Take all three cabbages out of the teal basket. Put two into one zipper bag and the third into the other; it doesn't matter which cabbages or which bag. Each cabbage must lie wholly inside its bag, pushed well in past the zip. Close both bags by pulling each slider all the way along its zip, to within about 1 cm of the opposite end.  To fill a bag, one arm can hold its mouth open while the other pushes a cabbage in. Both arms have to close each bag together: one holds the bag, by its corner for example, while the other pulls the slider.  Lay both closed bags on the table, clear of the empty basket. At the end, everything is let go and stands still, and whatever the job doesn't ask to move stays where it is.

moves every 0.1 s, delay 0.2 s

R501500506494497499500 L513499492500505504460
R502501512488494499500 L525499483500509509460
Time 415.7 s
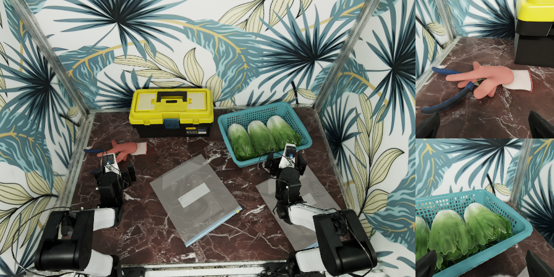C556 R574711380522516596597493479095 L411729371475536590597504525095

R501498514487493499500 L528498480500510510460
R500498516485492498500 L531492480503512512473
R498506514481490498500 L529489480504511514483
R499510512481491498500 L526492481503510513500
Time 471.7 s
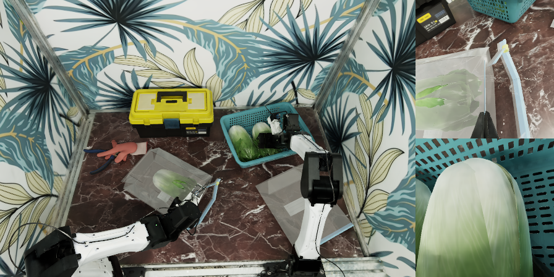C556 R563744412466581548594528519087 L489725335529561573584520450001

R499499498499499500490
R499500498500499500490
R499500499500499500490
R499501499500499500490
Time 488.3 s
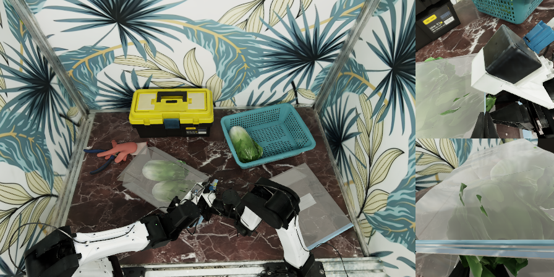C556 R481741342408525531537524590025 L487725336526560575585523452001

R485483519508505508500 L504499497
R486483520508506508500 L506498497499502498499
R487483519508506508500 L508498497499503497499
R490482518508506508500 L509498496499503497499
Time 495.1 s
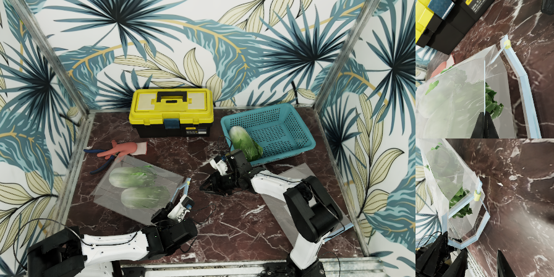C556 R495734350419558494558581505033 L466731333491548587572564473001

R488502515483501497500 L502498500
R492503509488500498500 L503498500
R494504507490500498500 L504498501
R494505507491500497500 L504499501
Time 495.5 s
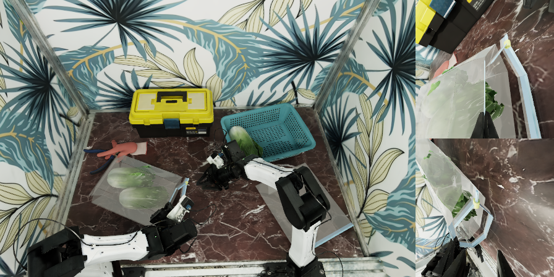C556 R491733354420557483560579487033 L465731333489548587571565473001

R492504510493500498500 L504499501
R492504510494500498500 L503499501
R493505508494500498500 L503499501
R492505508494500498500 L503499501
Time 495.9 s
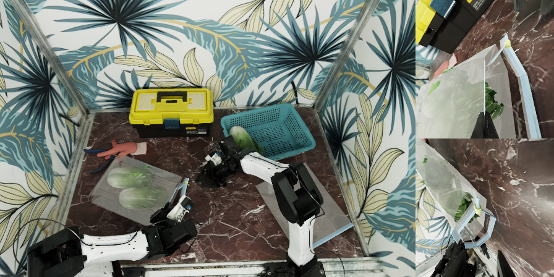C556 R490733356421557478561577481033 L465731333489548587571565473001

R492505508495500498500 L503499500
R494505506496500499500 L503500500
R496505504
R497505503
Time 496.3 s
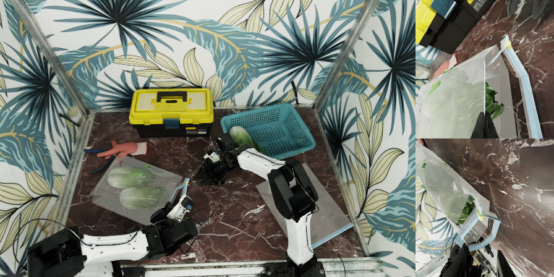C556 R488733357422557476562575477033 L466731333489547587571565473001

R496505504
R496505505
R496505505
R497504503
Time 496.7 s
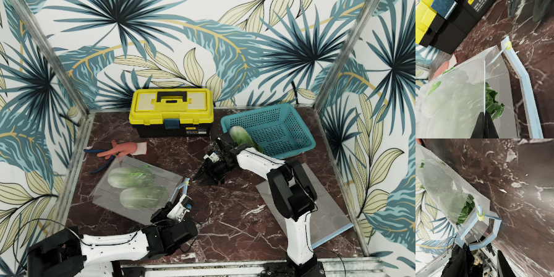C556 R488734357422557474562574475033 L466730333490547587572565474001

R498502502
R498500501
R499500502
hold
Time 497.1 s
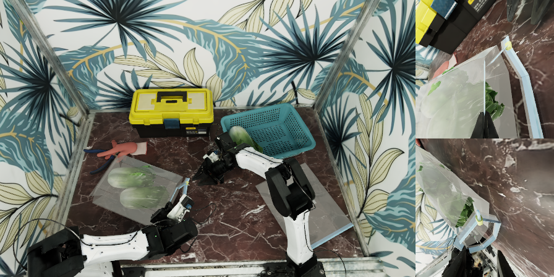C556 R487735358422557474562574475033 L466730333490547587572564474001

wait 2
R495505504
R490509508
R487513511
R486514509
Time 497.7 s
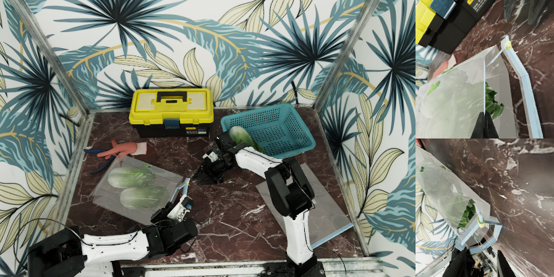C556 R487735359422557475562574475033 L466731333490548587572564473001

R489510505
R490507503
R490506502
R490506502
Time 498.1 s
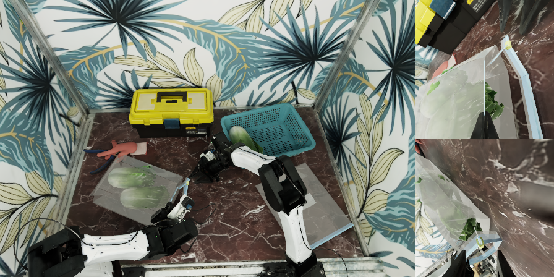C556 R483740362422557474562574475033 L466731333490548587572564473001

R492505500
R493506500
R493506501
R492507502
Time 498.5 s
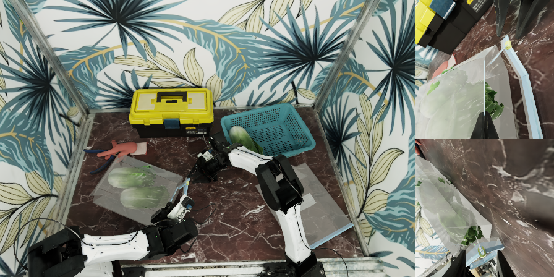C556 R481741363421556474562575475033 L466731333490548587572564473001

R492507501
R494506500
R496504500
R497503499
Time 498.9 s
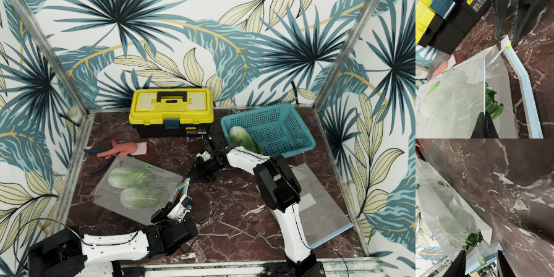C556 R480742364421556474561575475033 L466731333490548587572564473001

R498502500
R498502499
R498503499
R498502499
R499502499
hold
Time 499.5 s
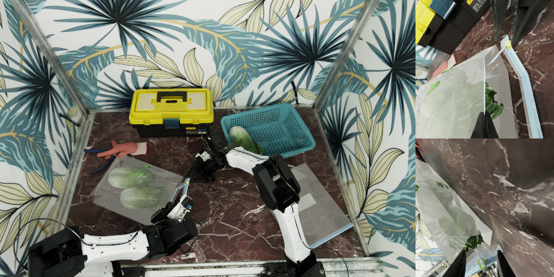C556 R479743364422557475562574475033 L466731333490548587572564473001

hold
hold
hold
R500500500500500500466
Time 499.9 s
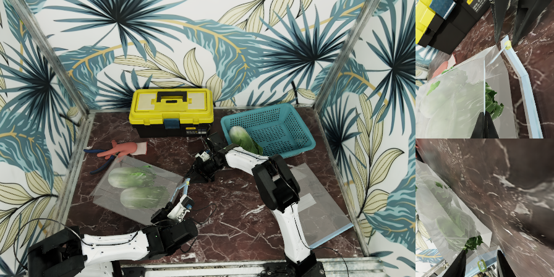C556 R479743364422557475562574475033 L466731333490548587572564473001

R500500500500500500466
R500500500500500500487
R501502499500501499494 L501498501
R501502499499501499494 L501498501
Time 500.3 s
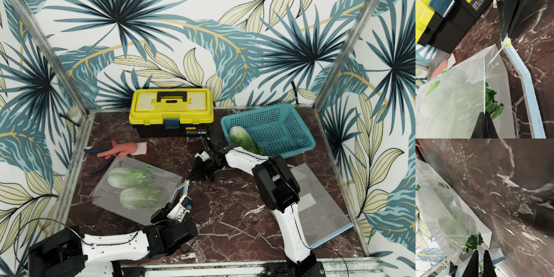C556 R479742364422557475562575476007 L466731333489548587572564473001

R501502499500501499494 L501498501
R501502499 L501498501
R501502499 L501498501
R501502499 L501498501
R502502499 L502498501
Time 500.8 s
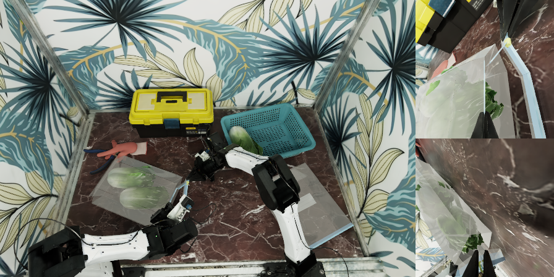C556 R479742364421556475561575476007 L466731333489548587571565473001

R502501499 L502498500
R502501499 L502498500
R502501498 L502498500
R502501499 L502498500
R502501499 L502498500
R502501498 L502498500
R502496499 L502498500501501498528
R502491498 L502498500501500498528
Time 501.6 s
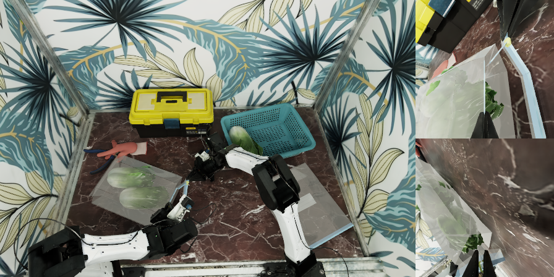C556 R479742364421556475561575476007 L465731333489548587571565473001

R502492498 L507491498500500499518
R504493496498500497500 L506489495499498503500
R504493496497500498500 L511490503498497506506
R503492496497500498496 L511497512499496508506
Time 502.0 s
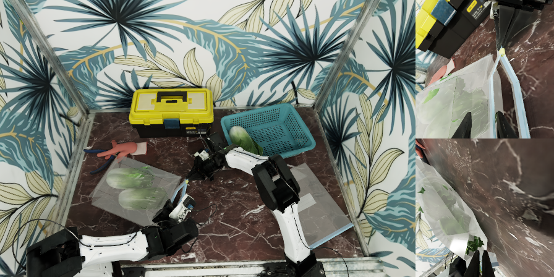C556 R478742365421556477560576478005 L471727333495546588574561472027

R503492496497500498496 L507512523499494513500
R504493496497500498496 L506518531499494515500
R504493496498500498496 L501514526500495512500
R503495496 L504510525501496510500
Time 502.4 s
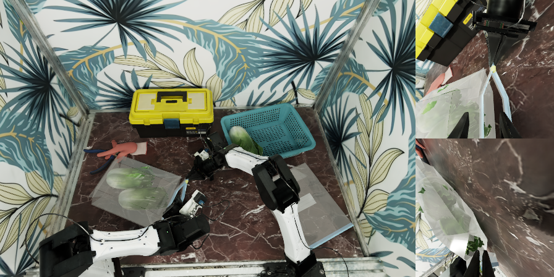C556 R478742365421556477561576477005 L478726337493547588572563472033

R503497497 L505509524501497509500
R502499498 L506511526501496509500
L500510519500496508500
L498509516500496508500
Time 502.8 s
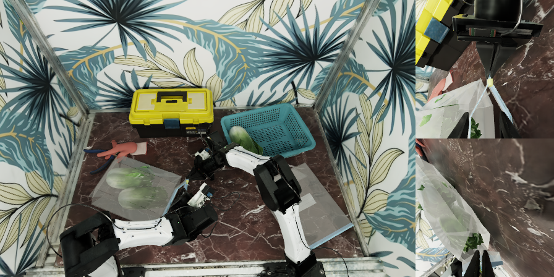C556 R479740364422557476562575477005 L483729345488546588568569473033

L497508514500496508500
L497510515500496508500
L494511513500496508500
L493510512500496508500
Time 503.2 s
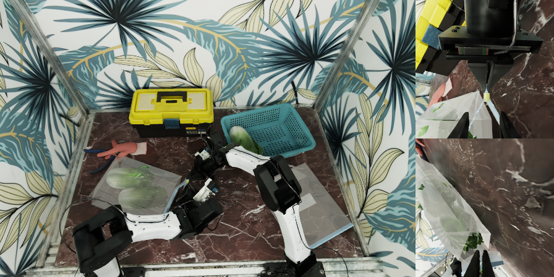C556 R479740364422557476562575477005 L486730349487545589566570474033

L493509512500496507500
L493509512500495507500
L492510512499495507500
L491510509499495507500
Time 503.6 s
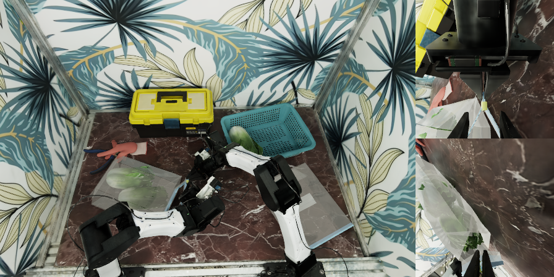C556 R479740364421557476562575477005 L487731352487544589565572474033

R500502500 L489509506499496507500
L488509504499496506500
L487509504499496506500
L487509504499495506500
